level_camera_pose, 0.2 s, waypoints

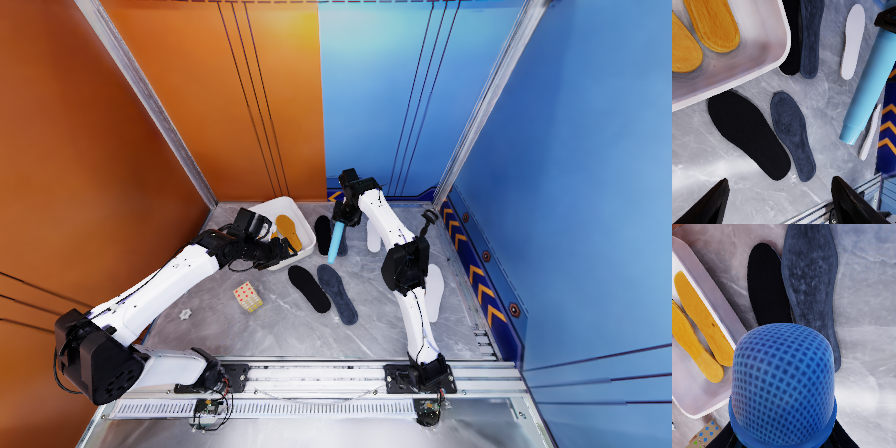R 13 621 541, -30 92 26, 93 34 -13, 38. L -168 593 368, 47 82 33, 85 -52 8, 76. Camera 788, 0 76 65, 100 1 0
R503655385470592526593534487038 L458648342547582533585448508076

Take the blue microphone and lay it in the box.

R499652380459589520587545480031 L466645346558573536580440491075
